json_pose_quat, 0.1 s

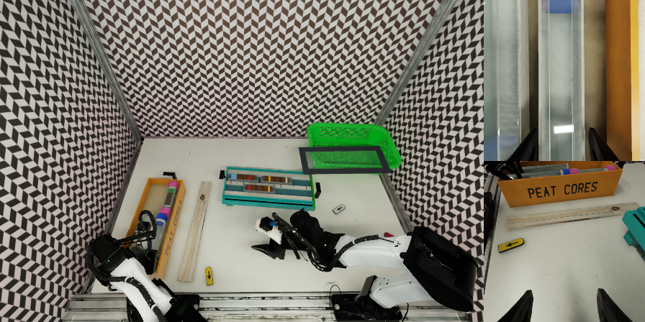R 182 22 108, 24 85 -46, 96 -26 1, 56. L 138 379 64, 45 -3 -89, -8 -100 -1, 44. Camera -129 80 883, 63 -1 -77, -1 -100 1
{"right": {"position": [0.182, 0.022, 0.108], "rotation": [0.313, -0.679, -0.519, -0.414], "gripper": 0.056}, "left": {"position": [0.138, 0.379, 0.064], "rotation": [0.003, 0.971, -0.042, 0.234], "gripper": 0.044}}

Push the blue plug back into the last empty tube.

{"right": {"position": [0.182, 0.022, 0.107]}, "left": {"position": [0.135, 0.377, 0.084], "rotation": [0.007, 0.974, -0.035, 0.224]}}
